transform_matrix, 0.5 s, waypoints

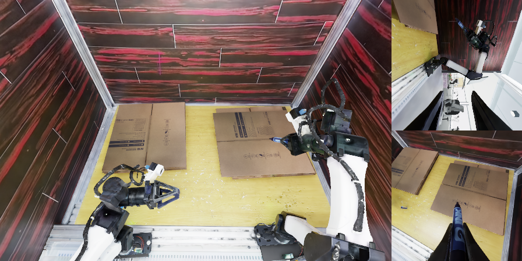R 260 -311 293, 62 26 -74, 30 -95 -9, 18. L 106 96 240, 1 -100 0, -1 0 100, 49. Camera -120 35 874, 61 -3 -79, -6 -100 -1
right matrix: 0.723 0.298 0.624 0.260 0.166 -0.951 0.262 -0.311 0.671 -0.086 -0.736 0.293; gripper: 0.018
left matrix: 1.000 -0.007 0.009 0.106 0.009 0.000 -1.000 0.096 0.007 1.000 0.000 0.240; gripper: 0.049

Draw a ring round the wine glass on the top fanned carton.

right matrix: 0.795 0.151 0.588 0.274 0.104 -0.988 0.112 -0.343 0.598 -0.028 -0.801 0.293; gripper: 0.000
left matrix: 1.000 -0.005 0.009 0.106 0.009 -0.001 -1.000 0.096 0.005 1.000 -0.001 0.240; gripper: 0.050
